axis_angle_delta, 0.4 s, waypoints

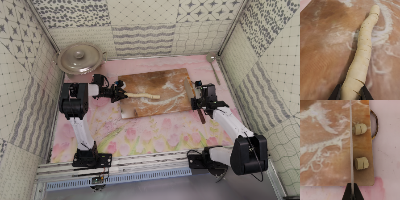R 313 -253 106, 61 11 -78, 19 -98 2, 3. L 390 161 35, 22 -85 -48, -97 -26 0, 26. Camera -185 20 944, 51 -1 -86, 1 -100 2

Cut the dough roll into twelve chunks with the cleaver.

right position: 0.8 6.2 3.2; rotation: 0.26 -0.16 -0.95 4.5; gripper: 0.0
left position: 0.0 0.0 0.0; rotation: -0.15 0.98 -0.16 0.1; gripper: 2.5
